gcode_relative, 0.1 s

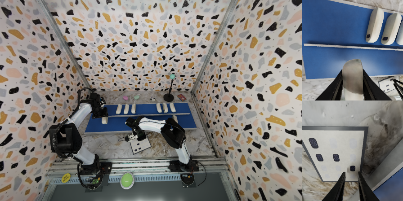R 200 8 29, 0 -1 -100, 93 37 0, 27. L 347 302 128, 26 -9 -96, 11 -99 13, 36. Camera -139 -40 873, 66 -4 -75, -3 -100 3

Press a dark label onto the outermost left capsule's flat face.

T1 G91 G1 X0.2 Y0.1 Z-2.0 A0.0 B0.0 C0.0 S27.2
T2 G91 G1 X0.0 Y0.0 Z0.0 A0.0 B0.0 C0.0 S19.5
